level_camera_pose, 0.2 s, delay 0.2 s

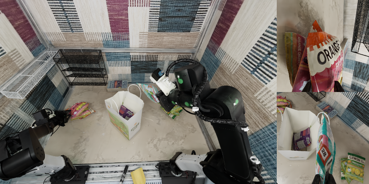R 93 361 320, -42 63 66, 72 -22 66, 11. L -487 702 438, 18 52 84, 13 -86 50, 29. Camera 807, 1 73 68, 100 -1 0
R523590330458563566572478566011 L378675359518552584513414550029

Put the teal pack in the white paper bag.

R505580328435556551563502577009 L378675360518551584514414550030
